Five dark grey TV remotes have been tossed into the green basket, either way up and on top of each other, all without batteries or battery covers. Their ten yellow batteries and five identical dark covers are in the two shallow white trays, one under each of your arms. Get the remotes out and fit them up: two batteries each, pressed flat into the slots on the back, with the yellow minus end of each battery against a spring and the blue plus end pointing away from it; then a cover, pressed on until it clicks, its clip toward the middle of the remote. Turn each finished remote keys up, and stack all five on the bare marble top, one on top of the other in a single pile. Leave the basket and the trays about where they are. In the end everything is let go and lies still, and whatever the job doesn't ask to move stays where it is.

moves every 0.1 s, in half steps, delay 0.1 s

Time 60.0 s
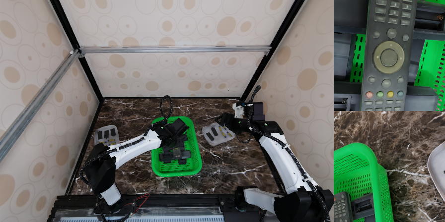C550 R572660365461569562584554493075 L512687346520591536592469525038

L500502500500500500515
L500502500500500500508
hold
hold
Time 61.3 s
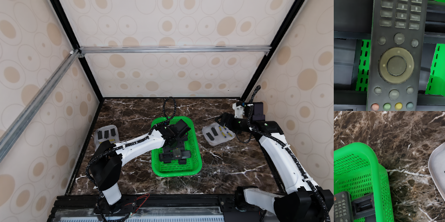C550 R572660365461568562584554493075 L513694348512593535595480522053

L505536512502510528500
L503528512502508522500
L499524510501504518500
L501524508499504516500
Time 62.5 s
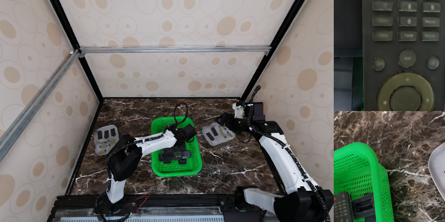C550 R572660365461568562584554493075 L514704350499594533598495517053

L500514502499500508500
L500512500498500506500
L500512500498500506500
L500514500498500506500
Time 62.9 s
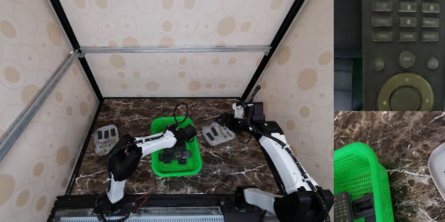C550 R572660365461568562584554493075 L514704350499594533598495517053

L498512500498500506500
L494512498498500506500
L492510495498500506500
L490510495498500506500
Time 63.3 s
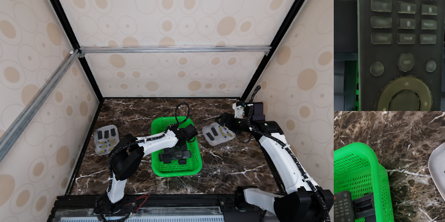C550 R572660365461568562584554493075 L515705351499594534599495516053

L488508495498500506500
L488508495498500506500
L488508493498500506500
L490508493496500506500
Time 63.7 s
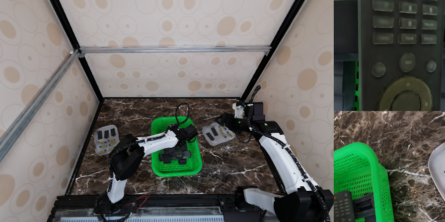C550 R572660365461568562584554493075 L515705351499594534599495516053

L490506493496500506500
L490500495
L490492497
L490492497496500504460
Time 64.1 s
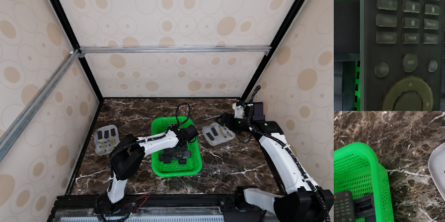C550 R572660365461568562584554493075 L515705351498594534599497516053

L492492499498500502460
L494496500498500500464
L492504497496498502472
L492504497496498502472
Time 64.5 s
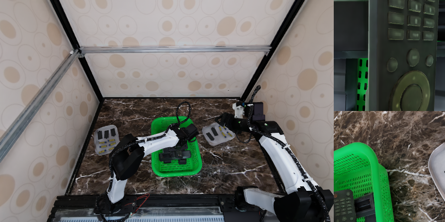C550 R572660365461568562584554493075 L515703351497594534599497515028

L492504497496498502472
L492506497
L492506497
L492504497
L492506497
L492506497
L492506497
L492506497
L492506497
L490496497500500498509
L490486499502500496500
L488480499502500496533
L486474499502500498533
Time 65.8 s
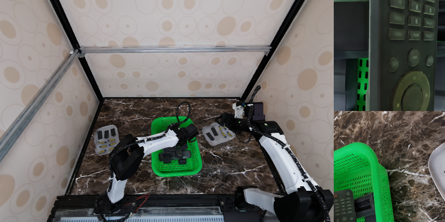C550 R572660365461568562584554493075 L514703350496594534599498515041

L494466502502500494519
L506454506507500488500
L504440504507500486500
L504426502507500482500
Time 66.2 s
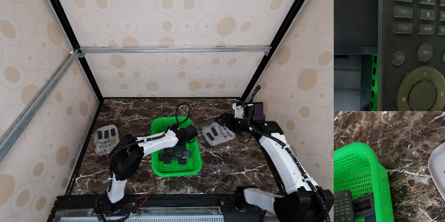C550 R572660365461568562584554493075 L512704349493594532599502515060

L508422505509498481500
L515420511512498477500
L523426516514498475500
L529434518514498475500
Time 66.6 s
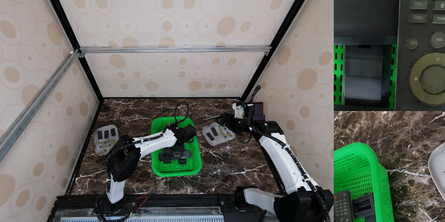C550 R572660365461568562584554493075 L509701347491595530599505515060

L533436520514498473500
L534438523514498473500
L534438523516498473500
L534438523516498473500
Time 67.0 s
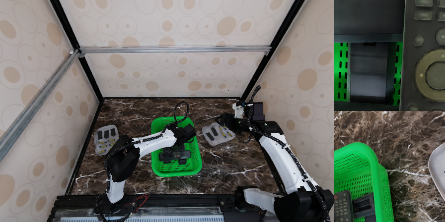C550 R572660365461568562584554493075 L509700347491595530599505515060

L533444520514500475500
L527462516509500481500
L515486509505500488500
L506504502
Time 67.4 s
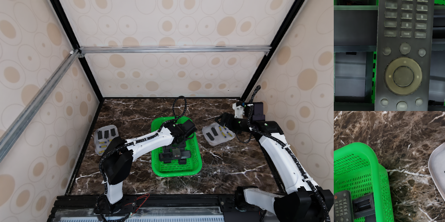C550 R572660365461568562584554493075 L513692350501593537599493515060

L500508500
L498510498
L494510496
L494510496
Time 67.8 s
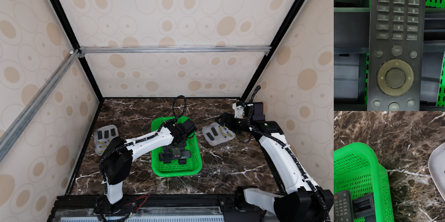C550 R572660365461568562584554493075 L513692350502593537598491515060

L494510496
L496506498
L498504498
hold
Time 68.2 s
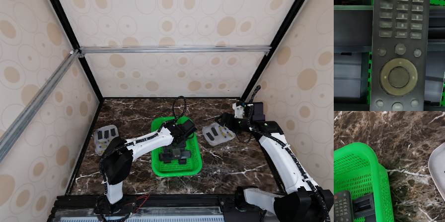C550 R572660365461568562584554493075 L512693349501593536599493515060

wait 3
L500506500
L502508500498500502500
L506518500498502504500
L510528503498504504500
L514540503498506506500
L514550503495508508500
L512554503495508508500
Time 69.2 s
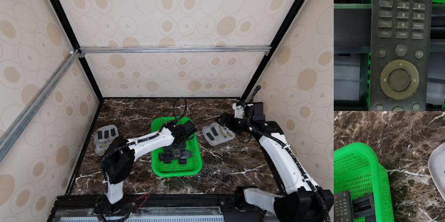C550 R572660365461568562584554493075 L513696350500594535599494515060

L508550503495506508500
L508542501495504508500
L508532501496504506500
L506528500498504506500
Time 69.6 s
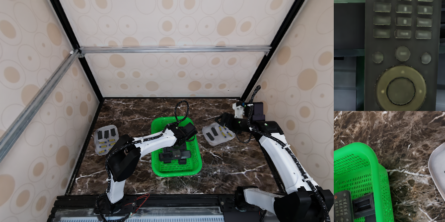C550 R572660365461568562584554493075 L514702350498594534599497514060

L506526500498504504500
L506528500496504506500
L504532498496502506500
L504530498496502506500
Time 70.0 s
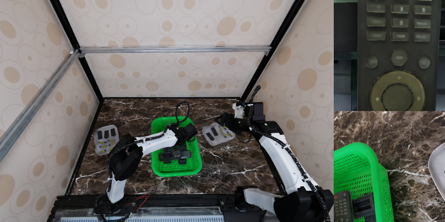C550 R572660365461568562584554493075 L514704351497594533599498514060

L504524498496502506500
L504518498
L504516498
L504512500
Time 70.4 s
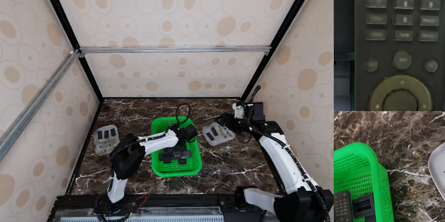C550 R572660365461568562584554493075 L514706351496595532599500514060

L504510500
L506508500
L506500500
L506496500
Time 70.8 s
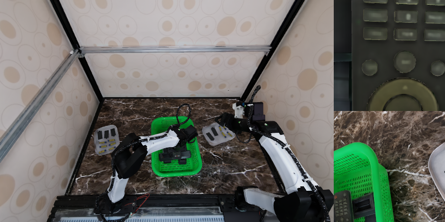C550 R572660365461568562584554493075 L514708351495595531599501513060

L504494498
hold
hold
hold
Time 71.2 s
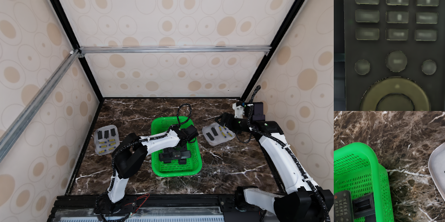C550 R572660365461568562584554493075 L514707350495595531599501513060

L500498500502500498460
L500498502502500498460
L500498502502500498460
L500498502502500500460
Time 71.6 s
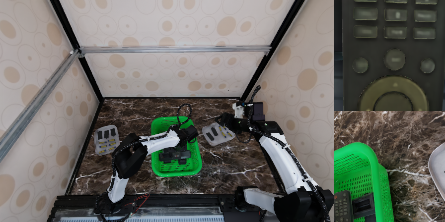C550 R572660365461568562584554493075 L514707350495595531599501512048

L500500502502500500460
hold
hold
hold
hold
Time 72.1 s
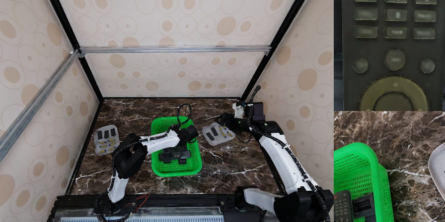C550 R572660365461568562584554493075 L515707351495595531599501512048

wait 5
L498486500
L496474500
L496466500
L496456500502500498490
L500432502505500492490
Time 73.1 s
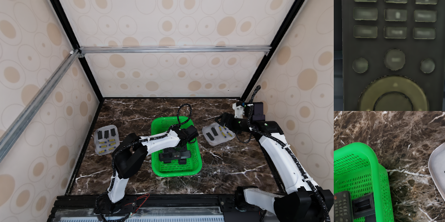C550 R572660365461568562584554493075 L514707350494595530599503512048

L504410504507500488490
L506394504509496481490
L506390504510494475490
L502408498506490466490
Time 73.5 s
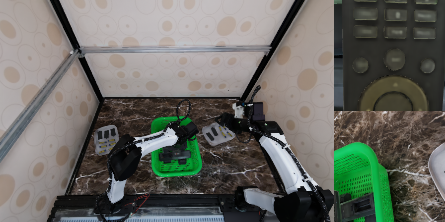C550 R572660365461568562584554493075 L514696350499594535599496512048

L504424496503488458490
L506442494502486450490
L506458494500484446490
R494500498502500504500 L516462497500486442490
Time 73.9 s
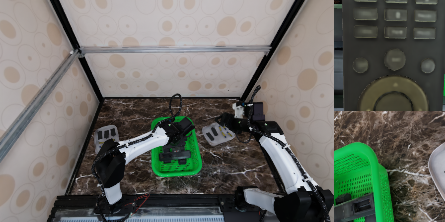C550 R572660365461568562584554493075 L512687348513592537596479517048

R490500495501500508500 L526458500503488438490
R478500492505500518500 L530452504505488434490
R469500488506500529500 L532448506505490434490
R455500485509498539500 L532444506507492432490
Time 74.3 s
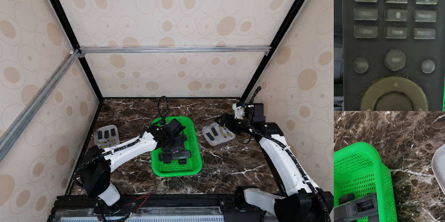C550 R571661363458566563581558493075 L511685346532586539588458522048

R445492484511496547500 L533440508507494432490
R437488485510492553500 L534438506509498432490
R435482487510490555500 L535434509509500434490
R433480489508486557500 L536432507511502435490
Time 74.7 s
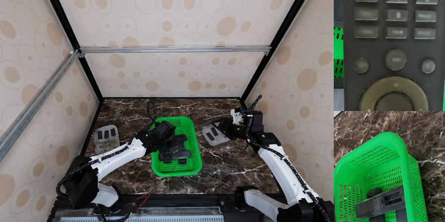C550 R564663360444553564566575496075 L512682345550576542574437525048

R433478487508484557500 L534428506513504435490
R433474485506480555500 L532426506513506435490
R433472481506478553500 L532420504515508435490
R435470481504474550500 L532416504517510435490
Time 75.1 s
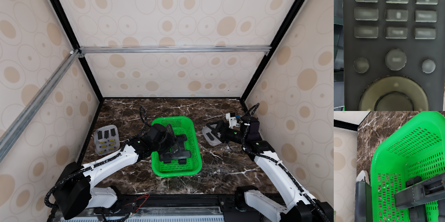C550 R554663357428537559546589500075 L512680345565562545557422524048

R435470479504472550500 L530414502519512437490
R437472477501470546500 L528412502521514437490
R435476477499468544500 L526408500520516439490
R438478475497466542500 L524406498522518439490
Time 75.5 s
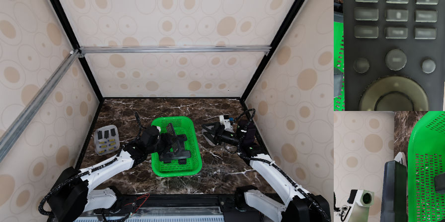C550 R545662354415520549525597503075 L513676345577545545540410520048

R440480474497464540500 L522402496524520442490
R440478474498466534500 L521402493528522444490
R440476476498466530500 L517402491530522444490
R439476481500472524500 L517406489530522450490
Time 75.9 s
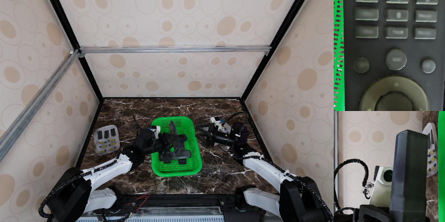C550 R536661351406507533508600500075 L515671345586525544521403513048

R439482487501478518500 L515416489527522456490
R436484497501486512500 L513424489523520464490
R435482507503494510500 L509434491520518469490
R455476517505500508500 L507444490518514477490
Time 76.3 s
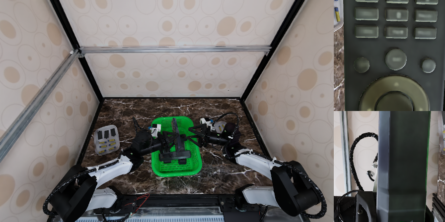C550 R525662348402503521502600498075 L516666344591510540508401506048

R460476523506506506500 L507454490515512483490
R464480525506506504500 L505460490513510487490
R460484523504506504500 L505466492511510489490
R470490522504506504500 L505468492509510489490
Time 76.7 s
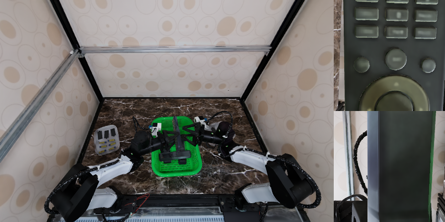C550 R519660350402501521501600499075 L516663344592505539504400503048

R476492520502506502500 L502472494509508491490
R479490518504506502500 L502478496507504492490
R477488518504504502500 L502484498506502496490
R477492516 L502490500
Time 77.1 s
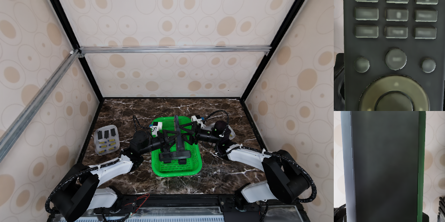C550 R516660351402500522500600500075 L516660343593501536501400500048

R479494516 L500496502
R479494514
R479494514
R483494513
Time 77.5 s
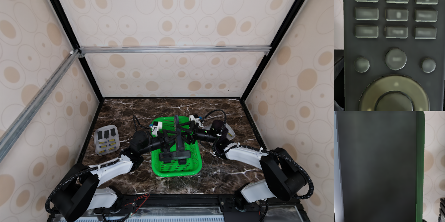C550 R513660352402501521500600500075 L517660343593500536500400500048

R489494513
R493494512502504502500
R493494512
R493494510
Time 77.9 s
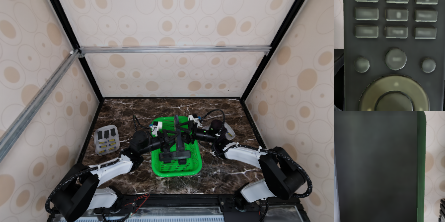C550 R513660352402501522501600500075 L516660343593500536500400500048

R493494510
R495494508
R498494506
R500496504
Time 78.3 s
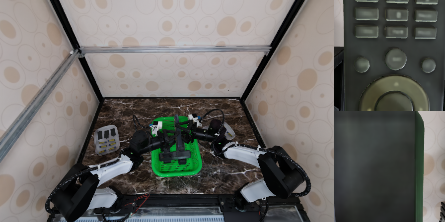C550 R512659353403500523500600500075 L517660343593500536501400499048

hold
hold
hold
hold
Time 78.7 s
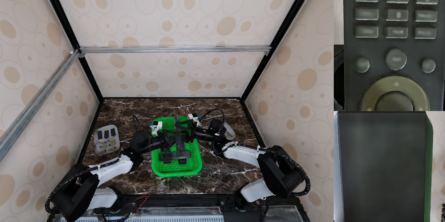C550 R512659354403500523500600500075 L517660343593501536501400500048

R500498498
hold
R500498498500500500460
R500496498500500500460
R500496498500500500460
R500498498500500500460
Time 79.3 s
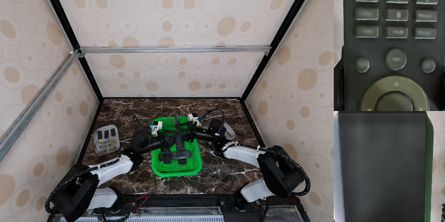C550 R512659354403499523500600501048 L517660343593501536501400500048

R500498498500500500460
R500498498500500500460
hold
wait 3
L500500500500500498528
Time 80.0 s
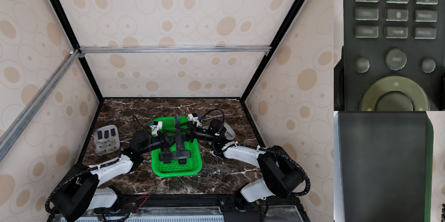C550 R512659354403499523500600501048 L517660343593501536501400500048

L500500500500500498528
L500500500500500498524
R502496500 L500504500
R502496502 L500506500
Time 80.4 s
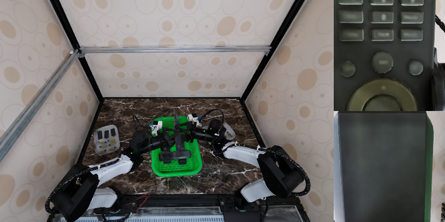C550 R512659353403500523500600500048 L517659343593499536500400498074

R502496500 L500508500
R502494500 L500508500
R502494500 L502508500
R502496502 L496508498
L490508495
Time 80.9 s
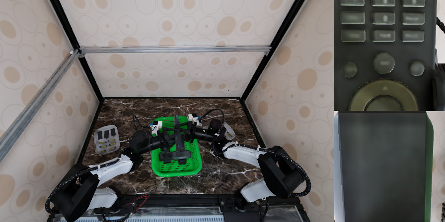C550 R512659353403500523500600500048 L517659343593499536500400498074

R508500501 L475508488
R512500499 L461508483
R530506496502504498490 L448510474500500504500
R548514498502510494490 L444514468499502508500
